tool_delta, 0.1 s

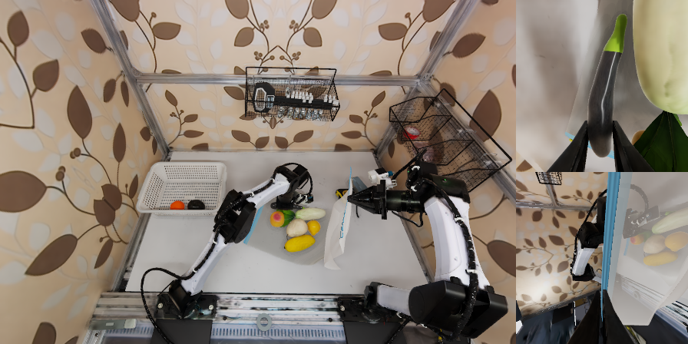R 277 565 358, -86 41 31, 38 91 -16, 3. L 108 854 512, 1 98 18, -2 18 -98, 30. Camera 889, 0 78 63, 100 0 0

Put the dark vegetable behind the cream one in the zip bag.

R500500500500500500497 L507488497506504498496
